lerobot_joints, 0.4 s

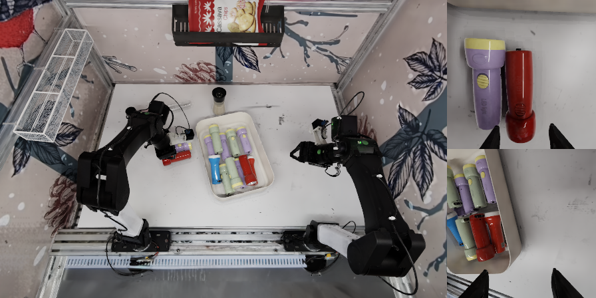R joints -3 69 61 -62 -24 6, 259 -250 185, 33 40 -86, 0 -91 -42, 60. L joints -10 99 72 -57 10 60, 320 221 86, 6 -17 -98, -94 -33 0, 45. Camera -90 32 911, 46 -2 -89, 0 -100 2
{"right_j1.pos": -3.0, "right_j2.pos": 69.2, "right_j3.pos": 61.5, "right_j4.pos": -61.6, "right_j5.pos": -24.1, "right_j6.pos": 5.5, "right_grip.pos": 65, "left_j1.pos": -10.0, "left_j2.pos": 99.4, "left_j3.pos": 71.8, "left_j4.pos": -56.5, "left_j5.pos": 9.9, "left_j6.pos": 60.4, "left_grip.pos": 49}

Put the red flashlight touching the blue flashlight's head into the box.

{"right_j1.pos": -3.0, "right_j2.pos": 69.2, "right_j3.pos": 61.5, "right_j4.pos": -61.6, "right_j5.pos": -24.1, "right_j6.pos": 5.5, "right_grip.pos": 65, "left_j1.pos": -10.0, "left_j2.pos": 102.0, "left_j3.pos": 66.4, "left_j4.pos": -47.2, "left_j5.pos": 9.6, "left_j6.pos": 60.4, "left_grip.pos": 48}
